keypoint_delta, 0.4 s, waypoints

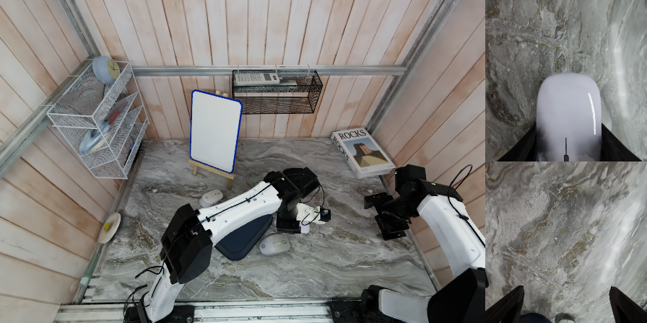R 427 667 298, -1 98 18, 18 18 -97, 84. L 161 671 293, 30 95 4, -17 10 -98, 55. Camera 800, 0 77 63, 100 0 0

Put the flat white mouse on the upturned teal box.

R501499500497499506499502497 L435479501523498561417506515
